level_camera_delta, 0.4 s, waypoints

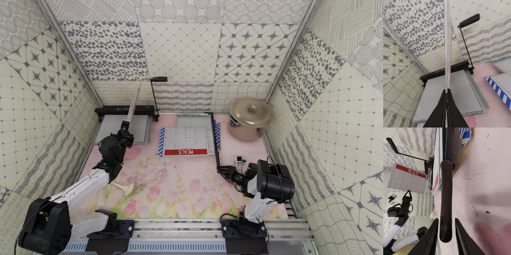R 167 845 395, -79 27 55, 32 95 0, 32. L -325 635 517, -8 9 99, 91 41 4, 3. Camera 888, 1 77 64, 100 -1 0

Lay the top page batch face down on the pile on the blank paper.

R500500500500500500500 L441505514497507558498
